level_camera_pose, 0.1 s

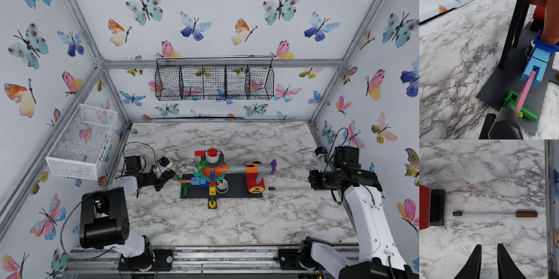R 404 690 362, -1 88 48, 100 0 1, 22. L -172 790 434, 74 51 44, 52 -2 -86, 0. Camera 881, 0 77 63, 100 0 0
R601673341499588548600500501022 L457698358574551544552498414000

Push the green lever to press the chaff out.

L458696357574550545552498415000
